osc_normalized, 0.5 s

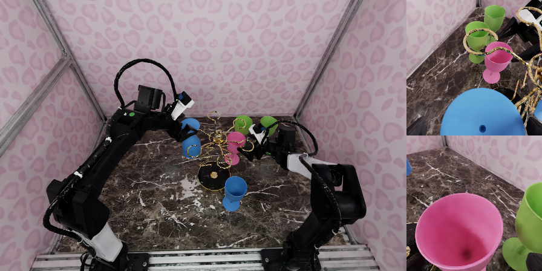R 433 -191 155, 57 74 -36, 79 -61 0, 93. L 404 55 315, 42 -70 -58, -86 -51 0, 93. Camera -102 16 858, 64 -2 -77, -3 -100 0

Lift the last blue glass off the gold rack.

[-0.182, -0.212, 0.210, 0.138, 0.102, -0.036, -0.99, -0.003, 0.001, 0.003, -0.001, -0.001, -0.013, -0.33]
